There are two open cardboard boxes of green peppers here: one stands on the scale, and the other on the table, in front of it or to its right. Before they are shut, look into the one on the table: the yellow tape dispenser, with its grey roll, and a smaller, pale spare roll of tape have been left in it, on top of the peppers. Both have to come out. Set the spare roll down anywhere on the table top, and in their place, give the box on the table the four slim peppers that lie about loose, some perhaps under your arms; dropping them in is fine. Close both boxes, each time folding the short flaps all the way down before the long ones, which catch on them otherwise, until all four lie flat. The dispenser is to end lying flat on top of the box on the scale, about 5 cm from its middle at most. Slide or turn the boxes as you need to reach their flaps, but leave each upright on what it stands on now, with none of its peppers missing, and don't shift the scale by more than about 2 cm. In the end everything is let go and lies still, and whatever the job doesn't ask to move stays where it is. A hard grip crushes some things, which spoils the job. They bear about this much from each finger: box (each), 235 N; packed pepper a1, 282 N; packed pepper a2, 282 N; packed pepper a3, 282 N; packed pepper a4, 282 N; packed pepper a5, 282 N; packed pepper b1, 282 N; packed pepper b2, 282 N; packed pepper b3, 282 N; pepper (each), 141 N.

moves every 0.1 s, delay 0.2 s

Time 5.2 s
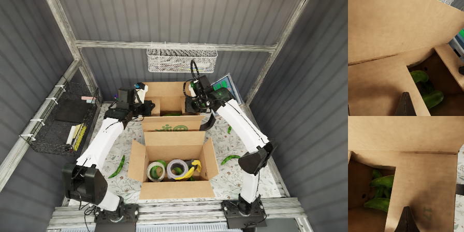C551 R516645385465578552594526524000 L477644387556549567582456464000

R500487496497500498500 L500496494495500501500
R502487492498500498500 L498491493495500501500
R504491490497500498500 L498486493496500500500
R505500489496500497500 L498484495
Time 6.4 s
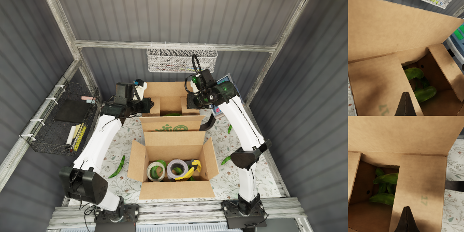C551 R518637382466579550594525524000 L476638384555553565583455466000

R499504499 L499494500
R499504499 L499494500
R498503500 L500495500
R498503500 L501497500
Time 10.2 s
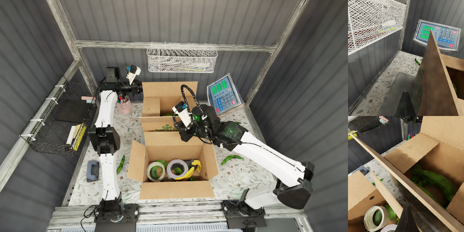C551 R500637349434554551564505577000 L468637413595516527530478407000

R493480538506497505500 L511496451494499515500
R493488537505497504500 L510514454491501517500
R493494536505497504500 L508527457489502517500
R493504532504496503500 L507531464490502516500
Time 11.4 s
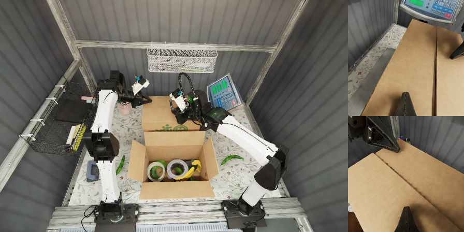C551 R497643374434553553564504577000 L472644392586546522535479409000

R498510503502497501500 L504514488495501503500
R500512502 L504514488494501503500
R501515501 L504514488493500503500
R502515500 L504508489492500503500
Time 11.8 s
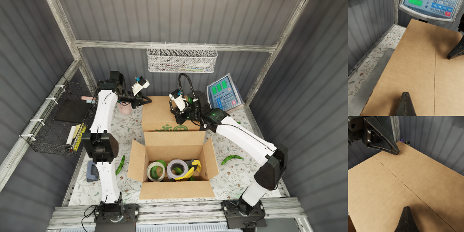C551 R496644376432550554564503577000 L472644392586546523534483408000

R503515499498498498500 L504501489492500503500
R504505497498498498500 L502495488491500503500
R505496496497498497500 L501491491493501502500
R509481494497498498500 L498491489494501501500
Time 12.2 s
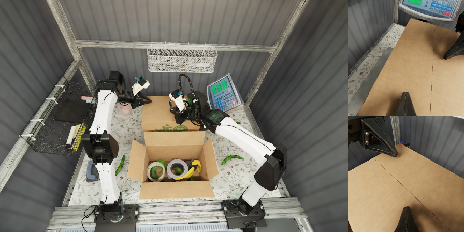C551 R495644376431549554563503577000 L472642391585547523535483408000

R511467492498498498500 L495492486494501501500
R509472493 L497499485493501501500
R507485495 L497503488493500501500
R505502496498498498500 L498510491492500500500
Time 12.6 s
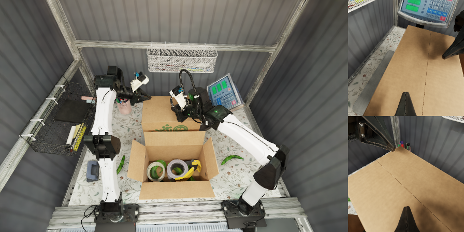C551 R497637375432550554563503577000 L472635390585547524534486407000

R504503497 L499510494493500500500
R502500499 L499508494494500500500
R502498500 L499502494497500500500
R501496500 L499501494497500500500
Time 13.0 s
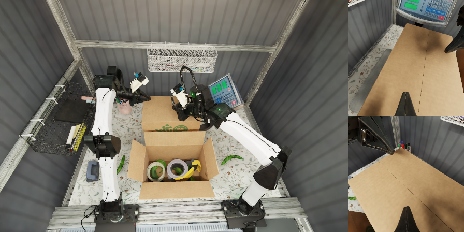C551 R498636374433552553564504577000 L471637389585548522534482408000

R500497500 L500500495
R499496499 L500496495
R499497499 L500496497
R500497500 L501496497
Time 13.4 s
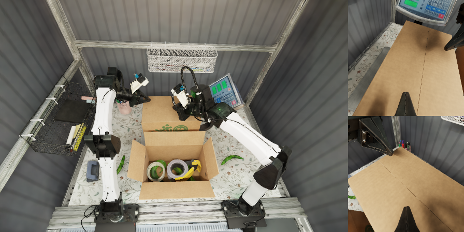C551 R498636374433553552563504578000 L471638388585549520534479408000

R500497500 L500497498
R500497500 L500498499
R500497500
R500497500
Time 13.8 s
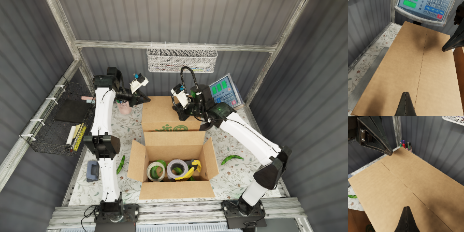C551 R498636374432553551562504578000 L471637387585549520534479408000

R500497500
R500497500
R500497500
R500497500
R500497500
R500497500
R500497500
R500498500 L503499492501500504540
R501498500 L506497483502501507540
R501498500 L509495470503502511528
L511490461506503514500
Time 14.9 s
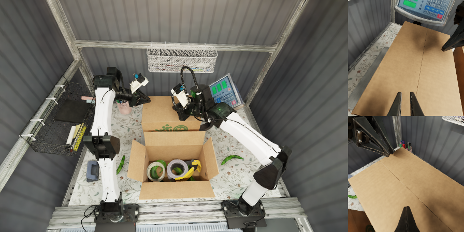C551 R498636374432552551562504578000 L471637386584550520535479408026

L513492457507504516500
L512496457506503516500
L509503460505503517500
L507508462504503517500
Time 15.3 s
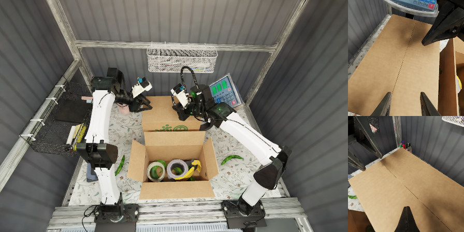C551 R498636374432552552562503578000 L474634374578559520534487407041

L506510463504503518500
L505511463503503518500
L504511462503503518500
L503512461503503519500
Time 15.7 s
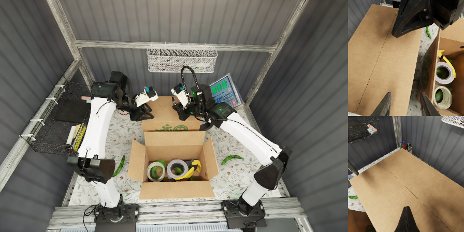C551 R498635374432552552562503578000 L477634360569570520531497405041

L502516461502503519500
L502518461502502520500
L500523463501502520500
L499526465501501521500
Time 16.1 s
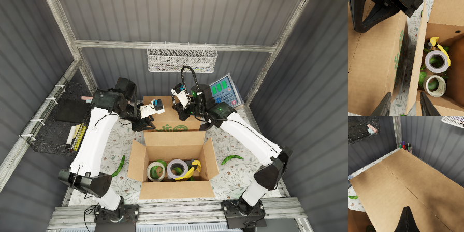C551 R498635374432552552562503578000 L480636347557579520524507403041

L497532470501500522500
L497536475502500522500
L497540483503500522500
L497541489504500522500
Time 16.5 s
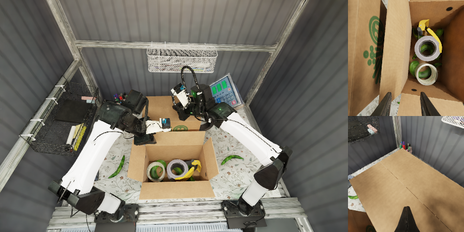C551 R498635374432552552562503578000 L481643333542589517514512402041

L498542495505500521500
L498543499505500521500
L497529503505498514500
L498526507505498512500
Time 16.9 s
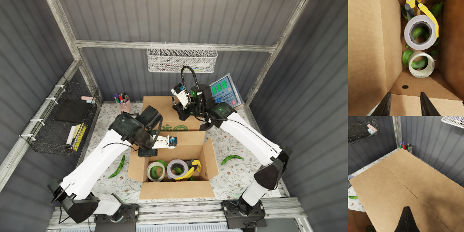C551 R498635374432552552562503578000 L482656326523596516504515401041

L499525509505498511500
L500529506504499512500
L500523505502499510500
L500521507502499509500
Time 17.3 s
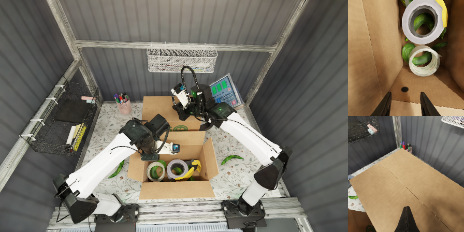C551 R498635374432552552562503578000 L481664326512597519500519402041

L500519508502498508500
L500520506501499508500
L500519505501499507500
L500518505501499507500
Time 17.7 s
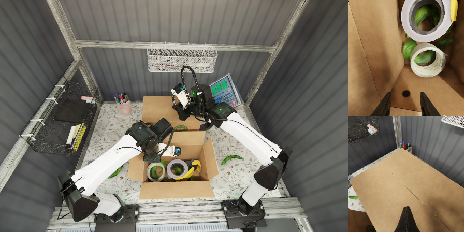C551 R498635374432552552562503578000 L481669328506598521498521402041

L499518504500499507500
L499518504500499507500
L499518503500500507500
L499514501500500506500
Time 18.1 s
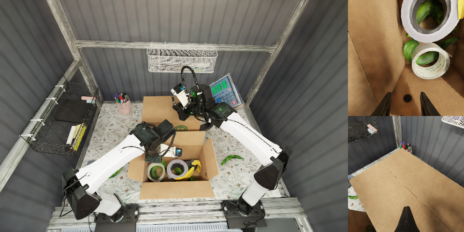C551 R498635374432552552562503578000 L482672329502598522497522402041

L499511500500500505500
L499509500500499504500
L499509500500499504500
L499509499499499504500
